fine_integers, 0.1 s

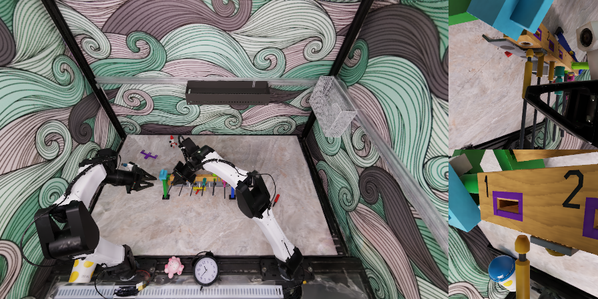R 317 164 142, -19 69 -69, -35 -71 -61, 7. L 295 242 188, 24 -74 -63, 50 -46 73, 29. Camera -134 -53 896, 65 -1 -76, 0 -100 1
31723,16379,14150,-23503,3369,3993,697,29530,24224,18777,21295,7277,-186,2939

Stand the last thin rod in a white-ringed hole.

31721,16385,13585,-23553,3496,4053,0,29532,24225,18784,21306,7284,-170,2962
